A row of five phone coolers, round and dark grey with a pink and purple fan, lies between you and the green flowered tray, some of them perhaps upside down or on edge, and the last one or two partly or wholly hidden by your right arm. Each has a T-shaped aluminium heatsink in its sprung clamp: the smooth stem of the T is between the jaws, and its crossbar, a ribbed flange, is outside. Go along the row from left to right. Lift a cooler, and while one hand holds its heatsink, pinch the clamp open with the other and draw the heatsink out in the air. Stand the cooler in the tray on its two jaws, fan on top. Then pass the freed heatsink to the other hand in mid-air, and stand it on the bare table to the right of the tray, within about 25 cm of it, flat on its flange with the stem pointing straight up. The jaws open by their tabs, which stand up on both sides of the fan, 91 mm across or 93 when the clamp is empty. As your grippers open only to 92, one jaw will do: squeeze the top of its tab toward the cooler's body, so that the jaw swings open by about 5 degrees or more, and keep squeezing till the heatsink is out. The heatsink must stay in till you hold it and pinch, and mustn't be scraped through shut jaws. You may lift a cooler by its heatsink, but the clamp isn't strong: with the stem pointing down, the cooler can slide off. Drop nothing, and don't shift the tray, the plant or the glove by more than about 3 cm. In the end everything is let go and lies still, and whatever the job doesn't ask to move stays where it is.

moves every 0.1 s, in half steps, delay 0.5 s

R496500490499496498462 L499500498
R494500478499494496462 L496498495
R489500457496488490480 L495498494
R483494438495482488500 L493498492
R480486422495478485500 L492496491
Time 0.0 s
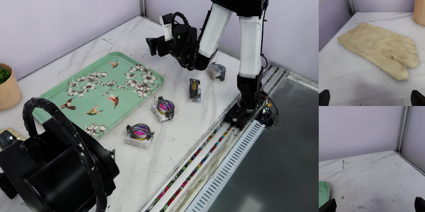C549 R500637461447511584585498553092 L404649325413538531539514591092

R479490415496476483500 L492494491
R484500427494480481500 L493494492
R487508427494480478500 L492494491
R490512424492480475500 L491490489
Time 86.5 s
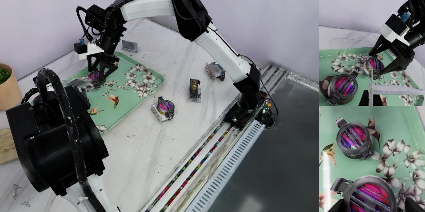C549 R444651415455577455433504574070 L439633381490519598586453518002

R483506533512504511490
R486506533511504509490
R489506530511504506490
R492506531511504506490
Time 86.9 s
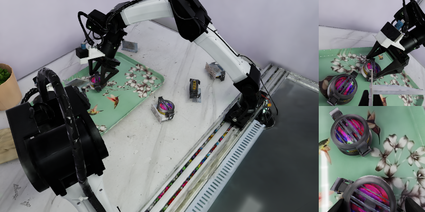C549 R444655416455578456433504574070 L439633381490519598586453518002

R492506531510504505490
R494506529510504505490
R494504529511504504490
R494504529511504504490
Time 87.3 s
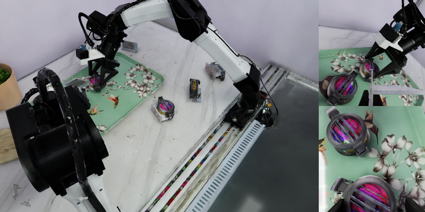C549 R443656416454577456433502574070 L439633381490519598586453518002

R495504528508504503490
R497504524507504502490
R499504514
R500502503
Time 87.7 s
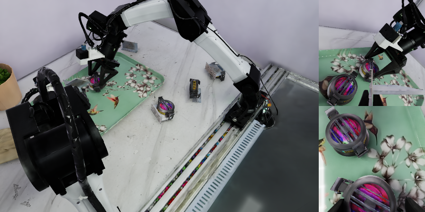C549 R443656416453577456433501574070 L439633381490519598587453518002

R499502496
R500502494
R500500494
R500500494
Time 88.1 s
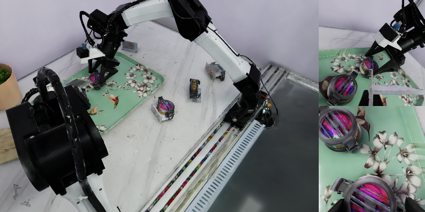C549 R442657420451578460434497575070 L439633381490519598587453518002

R502500496
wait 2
R500500500500500500524 L503500500499500498498
R498500501500500500524 L507500502498498494498
R498500504500500500521 L512502505495496491498
R497498503 L517504507494494487498
R496496501 L519504507490490482498
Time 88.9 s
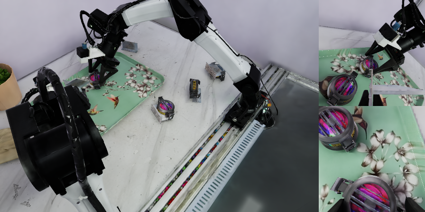C549 R442657420451578461434496575070 L439633381490519598587453518002

R494492502 L519500507489486478498
R494476502 L523494509486484475498
R494464502 L523488512486480472498
R495440507 L523486514487478469498
